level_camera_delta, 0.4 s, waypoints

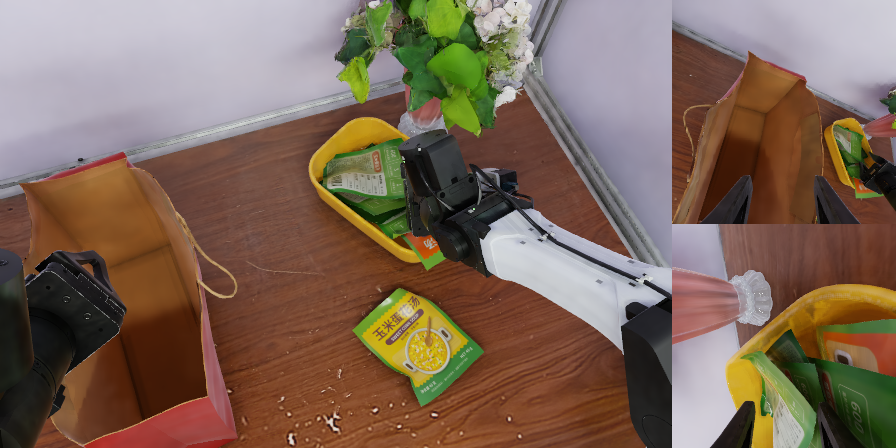R 120 687 421, -5 71 70, 15 70 -70, 48. L -224 424 164, -16 64 75, 79 -38 49, 46. Camera 774, -1 89 46, 100 1 0

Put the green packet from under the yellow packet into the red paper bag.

R493500501501499504501 L500500500500500500499
